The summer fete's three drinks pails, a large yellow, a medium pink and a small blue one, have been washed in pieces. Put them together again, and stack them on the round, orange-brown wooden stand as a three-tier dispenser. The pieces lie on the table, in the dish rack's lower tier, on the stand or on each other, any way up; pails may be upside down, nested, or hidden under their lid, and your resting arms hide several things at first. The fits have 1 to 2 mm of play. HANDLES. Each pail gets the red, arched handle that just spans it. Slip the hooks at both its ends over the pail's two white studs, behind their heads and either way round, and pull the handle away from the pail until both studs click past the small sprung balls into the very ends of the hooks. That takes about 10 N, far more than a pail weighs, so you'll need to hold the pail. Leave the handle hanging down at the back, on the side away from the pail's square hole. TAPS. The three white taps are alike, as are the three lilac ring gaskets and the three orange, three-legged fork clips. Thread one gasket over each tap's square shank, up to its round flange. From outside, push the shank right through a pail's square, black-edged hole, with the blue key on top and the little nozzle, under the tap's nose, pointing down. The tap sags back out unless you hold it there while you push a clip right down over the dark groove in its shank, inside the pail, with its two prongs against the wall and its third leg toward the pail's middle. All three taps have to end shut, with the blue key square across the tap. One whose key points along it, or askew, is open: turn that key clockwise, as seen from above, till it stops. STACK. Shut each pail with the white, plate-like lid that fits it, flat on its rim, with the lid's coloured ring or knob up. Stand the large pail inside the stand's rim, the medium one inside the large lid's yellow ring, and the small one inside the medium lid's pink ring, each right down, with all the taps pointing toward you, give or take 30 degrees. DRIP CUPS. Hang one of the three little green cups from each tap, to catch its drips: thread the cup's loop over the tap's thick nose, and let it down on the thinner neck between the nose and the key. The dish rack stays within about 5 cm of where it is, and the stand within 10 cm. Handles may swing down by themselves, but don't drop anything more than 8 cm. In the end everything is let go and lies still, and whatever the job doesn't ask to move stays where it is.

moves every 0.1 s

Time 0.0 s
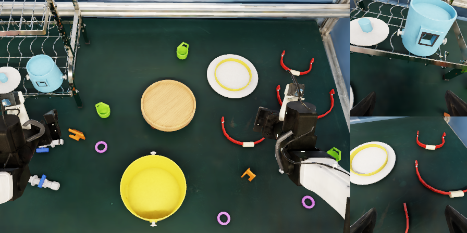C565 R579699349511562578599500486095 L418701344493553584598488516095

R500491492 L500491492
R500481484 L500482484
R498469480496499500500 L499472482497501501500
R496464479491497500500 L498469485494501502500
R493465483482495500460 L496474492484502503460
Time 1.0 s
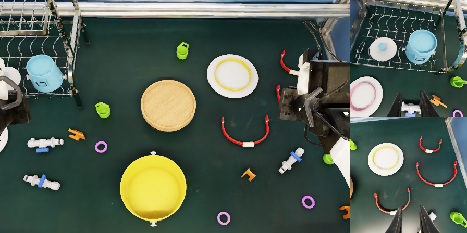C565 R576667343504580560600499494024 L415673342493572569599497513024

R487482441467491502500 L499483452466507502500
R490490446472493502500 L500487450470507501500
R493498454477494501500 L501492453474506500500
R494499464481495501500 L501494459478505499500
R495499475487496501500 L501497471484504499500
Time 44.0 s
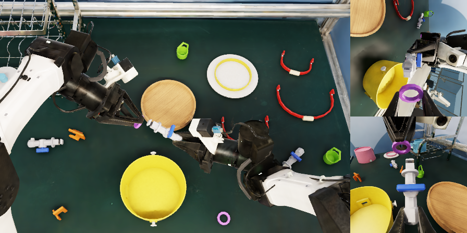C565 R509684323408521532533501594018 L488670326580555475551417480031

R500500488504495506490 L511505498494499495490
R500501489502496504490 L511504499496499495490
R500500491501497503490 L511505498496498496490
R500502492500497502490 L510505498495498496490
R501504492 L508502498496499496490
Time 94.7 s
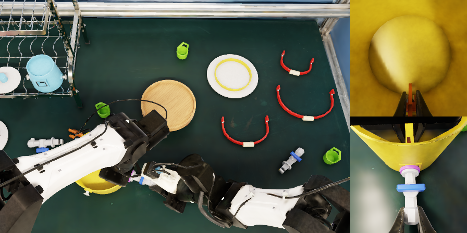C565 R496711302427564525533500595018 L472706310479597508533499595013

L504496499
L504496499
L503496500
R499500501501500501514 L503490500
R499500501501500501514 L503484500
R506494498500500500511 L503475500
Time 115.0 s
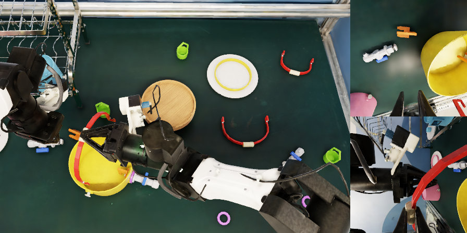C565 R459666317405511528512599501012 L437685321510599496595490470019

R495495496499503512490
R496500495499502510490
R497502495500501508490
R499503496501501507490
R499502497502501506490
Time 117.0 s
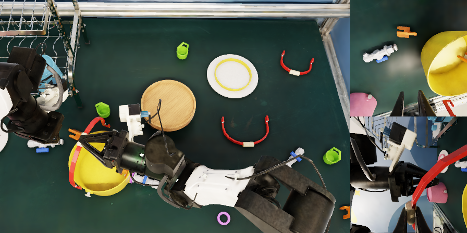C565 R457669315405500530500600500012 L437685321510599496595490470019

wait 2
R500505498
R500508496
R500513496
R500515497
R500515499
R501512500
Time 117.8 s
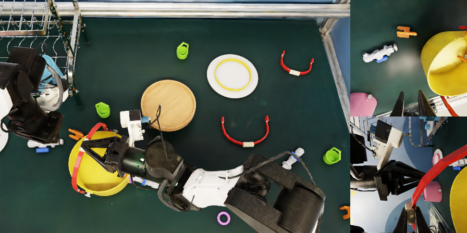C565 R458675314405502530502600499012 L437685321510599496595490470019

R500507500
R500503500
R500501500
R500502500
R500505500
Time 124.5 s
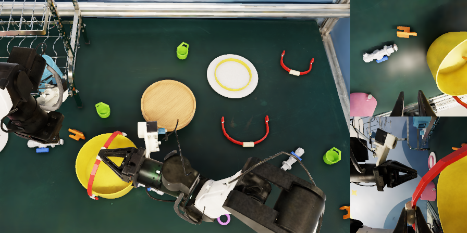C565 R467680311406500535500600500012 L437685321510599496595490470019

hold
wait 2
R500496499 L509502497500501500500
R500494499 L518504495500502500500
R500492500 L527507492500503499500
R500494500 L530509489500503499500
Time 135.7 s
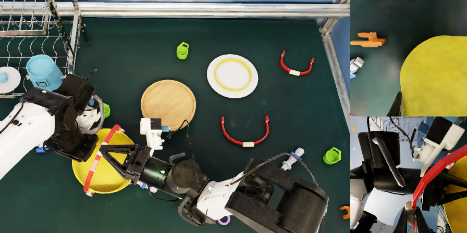C565 R468670310408485535487599506012 L452700316505600497593495463024

R498519500497500493490 L500490500
R499518500497500493490 L499485500
R499517500497500494490 L499475500
R499514500498500495490 L499467501
R500510500498500497490 L498462502
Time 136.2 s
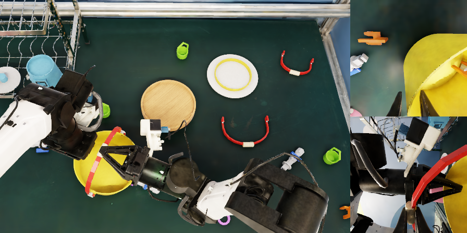C565 R468673311407490536491599504012 L452694317505600499593495464024

R500508499 L496462500
R500506499 L490467497
R500505499 L485471496
R500504499 L482476496
R500503500 L486481497
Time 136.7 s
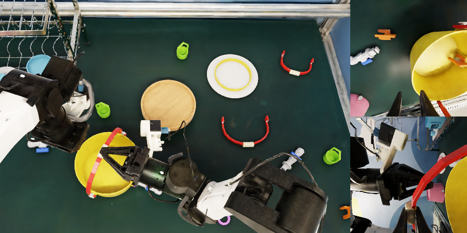C565 R468674311407491536492600503012 L449684317505600499594495465024

R500502500 L489483498
L490485499
L490485500
L490485500
L491485501
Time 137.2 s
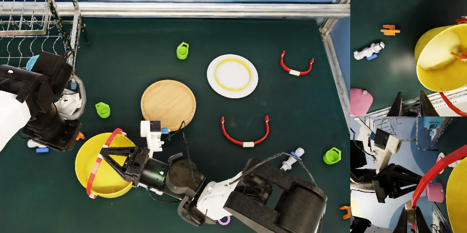C565 R468675311407492536492600503012 L446681316505600498594495465024

L491485501
L491486501
L493488501
L495490501
L497491501
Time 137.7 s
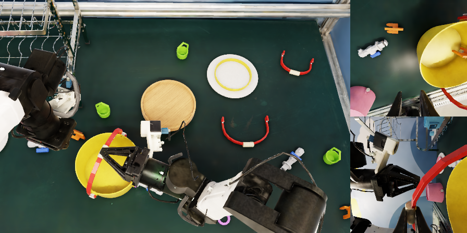C565 R468675311407492536492600503012 L444680316505600498593495465024

L498492502
L498492502
L498491502
L498493502
L498495501
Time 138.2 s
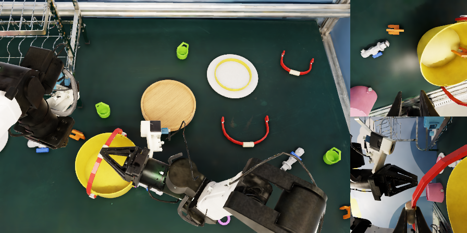C565 R468675311407492536492600503012 L443678316505600499593495464024

hold
hold
hold
hold
hold
R495500502498500495490
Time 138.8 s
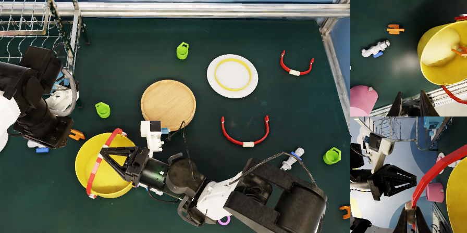C565 R468675311407492536493600503012 L443677316505600499593495463024

R491500503496500489490
R485500506493500483490
R482501507491500478490
R481503508490500475490
R482506507490500474490
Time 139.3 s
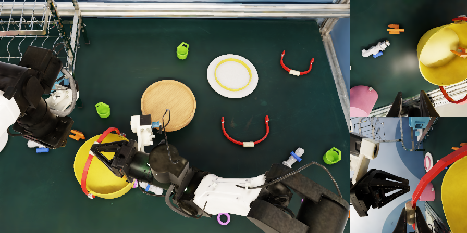C565 R462676313408515535513599493012 L443677316505600499593495463024

R484508507490500473490
R486509506490499472490
R490509504491499475490
R493509503492499477490
R498510501495500484490
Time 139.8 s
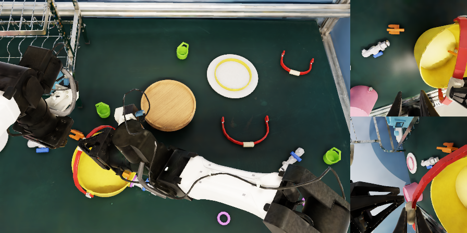C565 R456677315415543531540590483012 L443677316505600499593495463024

R500510500498500489490
R502508499499500493528
R501505501500500495528
R500501502501500497522
R499500503
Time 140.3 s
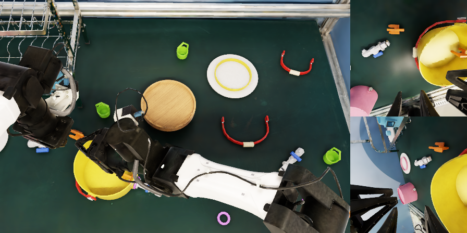C565 R456679315418549531545587481039 L443677316505600499593495463024

R500500502
R500502501
R501504501
R500503500
R505498498
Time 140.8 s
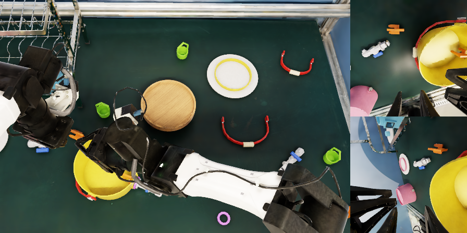C565 R457680315419550531547586481039 L443677316505600499593495463024

R510493496
R513490495
R513489495
R514488494
R513488495
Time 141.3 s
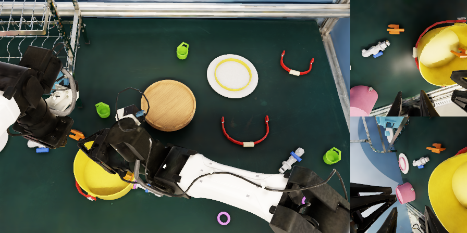C565 R458678314420551531547586482039 L443677316505600499593495463024

R515489494
R515489495
R515489494
R513490495
R511492495
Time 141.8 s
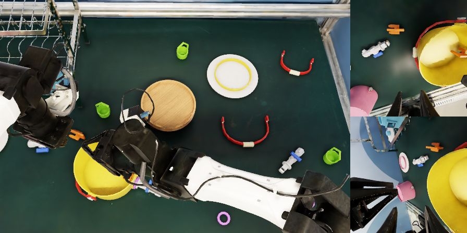C565 R461676312419551531547586482039 L443677316505600499593495463024

R509494497
R508495497
R508495497
R508495497
R506494498
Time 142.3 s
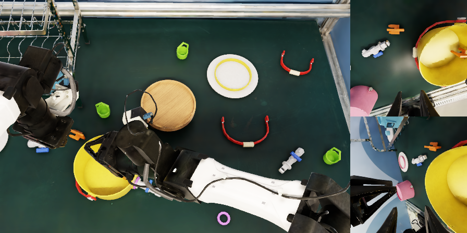C565 R463676311420551531548586482039 L443677316505600499593495463024

R503494500
R501497501
hold
hold
hold
hold
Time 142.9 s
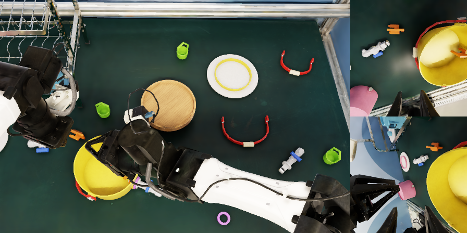C565 R463675312419550531547587482039 L443677316505600499593495463024

R504504515503501495478
R508507529506502491478
R507506528506501491488
R507508533507501489500
R509515534508500486500
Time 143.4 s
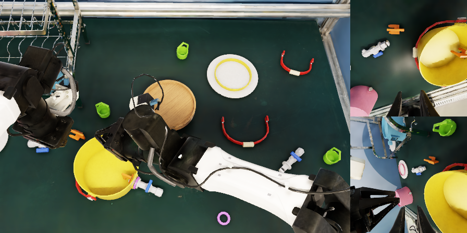C565 R466674321423553535552584486018 L443677316505600499593495463024

R513519540508500483500
R511517532506500485500
R513517531506500485500
R515517532506499484500
R519519538507500482500
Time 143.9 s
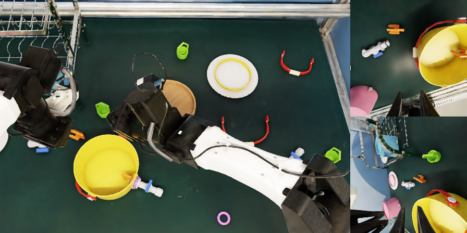C565 R472678334432561540564577493018 L443677316505600499593495463024

R516518532505500485500
R519519530504499484500 L509502497500503501500
R520519530504498483500 L517503494500506502500
R524519536504498481500 L523504491500508502500
R520518528503499484500 L520504492500506502500
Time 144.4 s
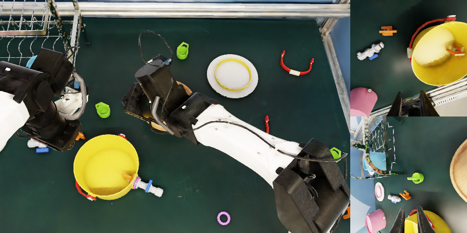C565 R480681347442568544575566498018 L448677315504600499590496457024

R523519526502498484500 L521506489500507503500
R525521525502497483500 L526508486501509504500
R530521531502497481500 L532510482501511505500
R524519526501498484500 L524510485500509504500
R526520523500498484500 L521510484501508505500
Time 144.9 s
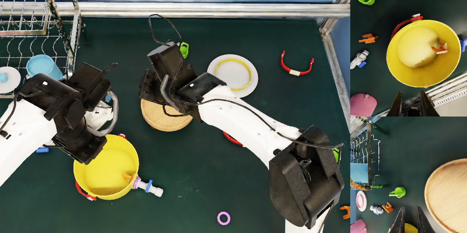C565 R490685358452575546585553502018 L460678310501600500583499444024

R528521522499496483500 L521511483501508505500
R533522526499496482500 L527512478502510506500
R529520521499497485500 L521510482501508504500
R531521518498497484500 L518510481502507504500
R531521517497495484500 L518510480502508505500
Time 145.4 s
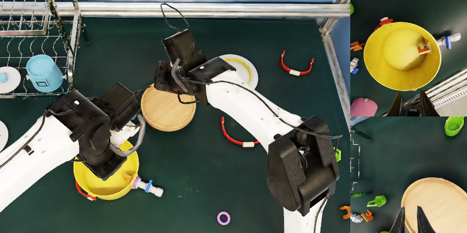C565 R500688366462580546591541504018 L469680304498600502575503434024

R535520521497495483500 L523511475503510505500
R531519517497496485500 L519509479502508504500
R533521514496496485500 L512510483502506504500
R534522512495494484500 L508511486502504504500
R538522515494494484500 L509512483503506504500
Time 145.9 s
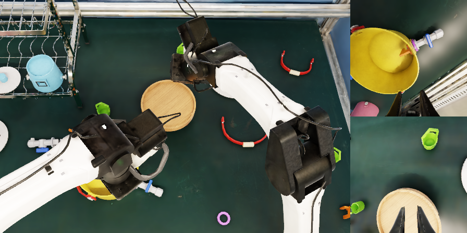C565 R513691374473586543596526510018 L479682296495600506564508424024

R533520512495495486500 L507511486502505503500
R535521509494495486500 L503512491501502503500
R536522506492494486500 L499513497
R538522508492493486500 L498514498501500502500
R535521507492495487500 L498513497
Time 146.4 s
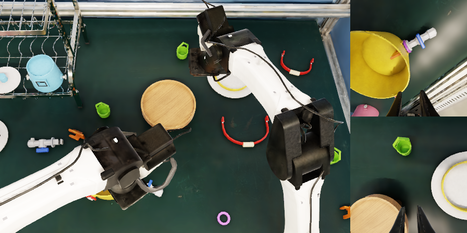C565 R526693380481590539598515514018 L481685293494600507561509421024

R531521503492495488500 L498509498
R524520500492495490500 L498506498
R520519499493495491500 L498506498
R519519500493496492500 L497506497
R517518500494497493500 L496506497
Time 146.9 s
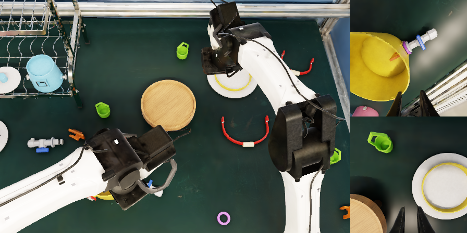C565 R536696382488593534598506518018 L481687293494600508561510421024

R513517500494497494500 L497504497
R509518499495498495500 L498501499
R506519500495499496500
R505520501496499496500
R506522502496499496500
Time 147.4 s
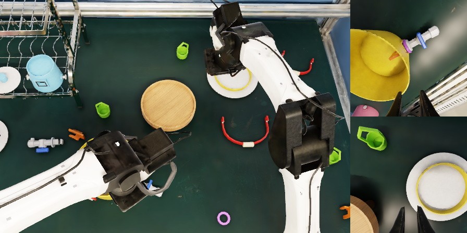C565 R538698383489594533598504520018 L480688293492599508561511421024

R505520502496500496500
R504517502497500497500
R503514502497500497500
R503512501497500498500
R503512501497501498500
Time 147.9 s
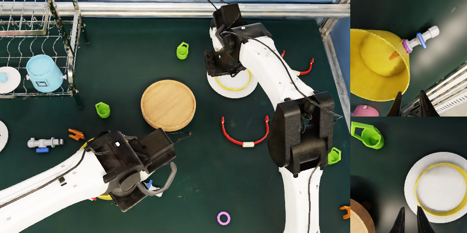C565 R539700383490594532598503521018 L480688293492599508561511421024

R503512501497501498500
R502511499497501498500
R502508498
R501502498
hold
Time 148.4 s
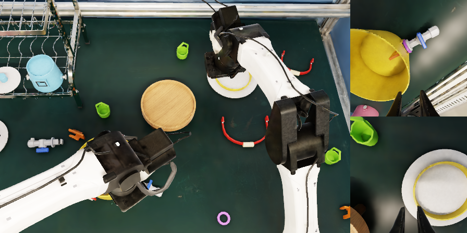C565 R540703383492595529598501521018 L480688293492599508561511421024

hold
hold
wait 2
R501510503 L500506501
R502519505500501499500 L500513501501500500500
R502520505 L500513501
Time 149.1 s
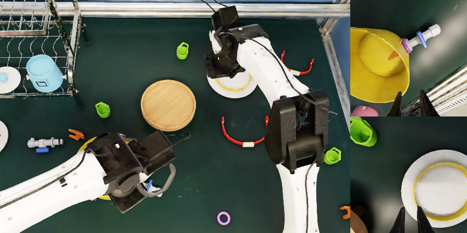C565 R540705384493595529598501521018 L479690292492599507561511421024

R502522506 L502513503
R502521506 L503512505
R502517505 L503510504
R502517505 L502512504
R502517504 L502512504
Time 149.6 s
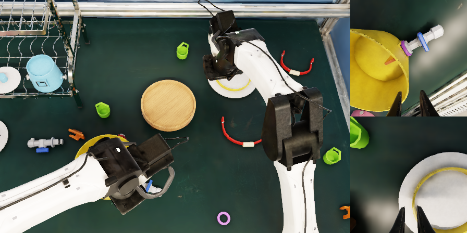C565 R540710386494595529598500520018 L480694293493599508561511421024

R501517503 L501513504
R501513502 L501510503
R501509502 L501510504
R501506501 L501511504
R501506500 L500513503
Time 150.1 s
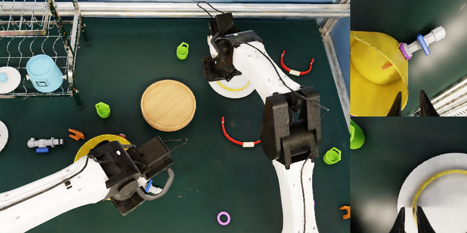C565 R540712386494595529598500520018 L480696293494599509561511421024

R502506500 L500513503
R502506500 L500511503
R502506499 L500508504
R501505499 L499507503
R501503499 L499507503
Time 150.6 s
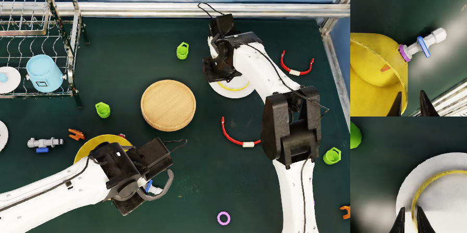C565 R540714386494595529598500520018 L480697293495599510561511421024

L498507503499500503500
L498507502499500503500
L499506502
L500503502
hold
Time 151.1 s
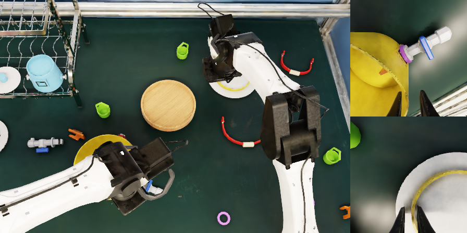C565 R540714386494595529598500520018 L480699293492599509561512421024

hold
hold
hold
R500500500500500500482 L501499500500500500475
R500500500500500500482 L501499500500500500475
L501499500500500500492
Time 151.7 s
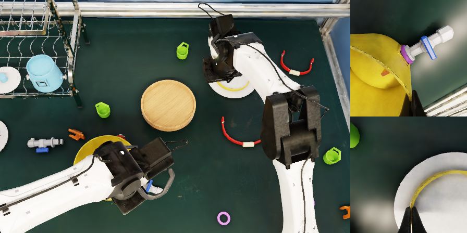C565 R541714386494595530598500520004 L479700294491599509561512421003

L501499500
L502499500
L502499500
L502499500
hold
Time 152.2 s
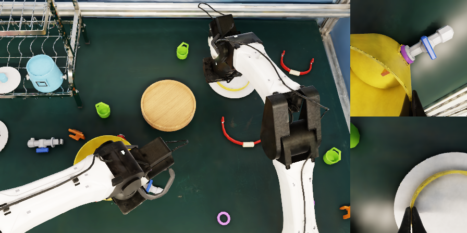C565 R541714386494595530598500520004 L479700294491599509560512421003

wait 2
R499496500 L501495500
R499492500 L501491500
R499481499 L501480500
R499471499 L499471500
R499471500 L496475499
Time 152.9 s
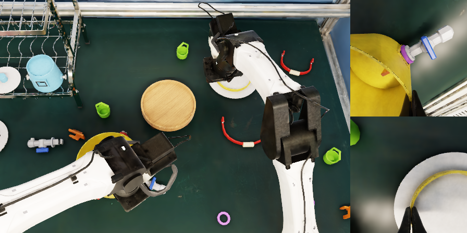C565 R541712386494596528598500520004 L482695295493599509561511421003

R499475503 L494484498
R499482502 L492492496
R499485501 L493493497
R498484503 L495493498
R498484504 L495493499
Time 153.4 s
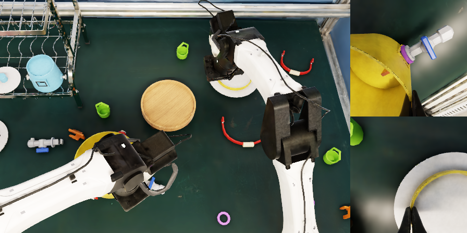C565 R541710385495596527598500520004 L481693294492599508561511421003

R498484505503500501497 L496493499
R498486504503500501497 L497494500
R499490502 L498497501
R499493500
R500494500
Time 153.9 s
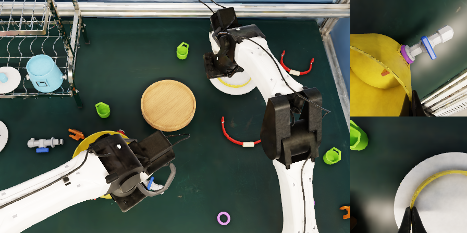C565 R541708386494596528598500520004 L480692293493599508561511421003

R500494500
R500494501
R500495500
R500497500
hold
hold
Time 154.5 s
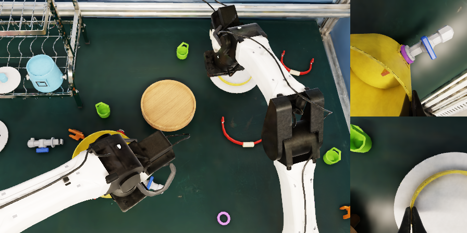C565 R541706386494595530598500520004 L480692294492599509561512421003

R500503499
R500502499
R500503499
R500503499
R500502499
R500502499
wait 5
L506493507499506500497
L512485514499511500497
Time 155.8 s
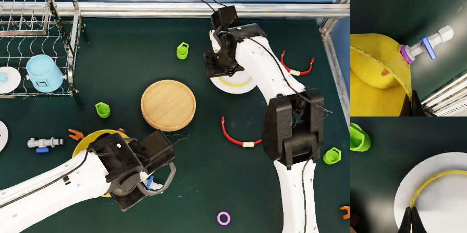C565 R541707386494595529598500520004 L480691294492599509560512421003

L520477525499518500497
L523475529498524500497
L522478530497527501497
L518483528496529502497
L515488526496530502497
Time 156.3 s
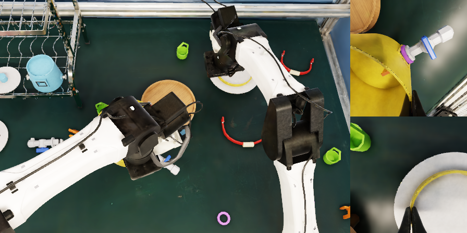C565 R541707386494595529598500520004 L489682310495599512536513408003

L515490525495531502497
L515492526495531501497
L516493526496532500497
L515496526496532499497
L514498526496532499497
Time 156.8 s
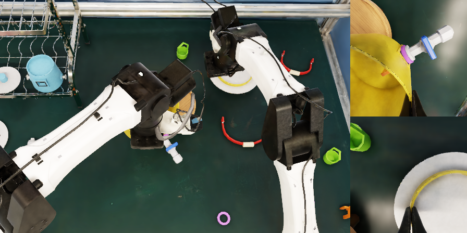C565 R541707386494595529598500520004 L492679323496599512502512401003

L513500527497532499497
L513502527497531499497
L511503524497530499497
L510503521497528498497
L509503514497524498497
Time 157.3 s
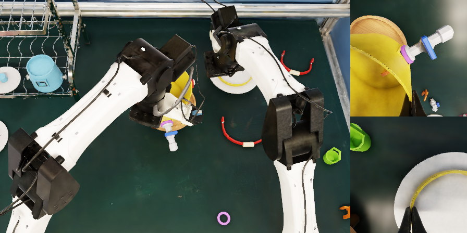C565 R541707386494595529598500520004 L494680336498599512469511406003

L508503510497520497497
L509503507497517497497
L509503506497515496497
L510503505497512496497
L509505503497509495497
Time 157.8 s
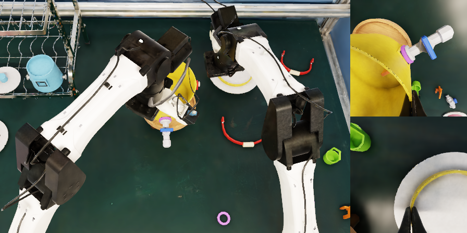C565 R541707386494595529598500520004 L493682341498599512453510412003

L510507501497507495497
L510509499497505495497
L511510499497504495497
L511508498497503495497
L512504499498502494497
